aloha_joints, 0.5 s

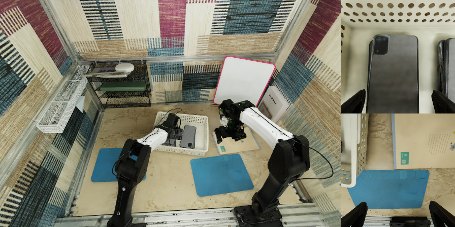R joints 10 100 89 -78 0 10, 318 -249 152, -2 -1 -100, 0 -100 1, 92. L joints -33 127 93 -22 -9 -13, 474 26 52, 54 -17 -83, -29 -96 1, 92. Camera -72 88 879, 65 -7 -76, -14 -99 -2
[-0.570, 2.210, 1.617, -0.375, -0.163, -0.230, 1.00, 0.171, 1.745, 1.546, -1.360, 0.005, 0.178, 1.00]

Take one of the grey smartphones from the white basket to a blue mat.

[-0.557, 2.212, 1.592, -0.353, -0.156, -0.211, 1.00, 0.171, 1.745, 1.546, -1.360, 0.005, 0.178, 1.00]
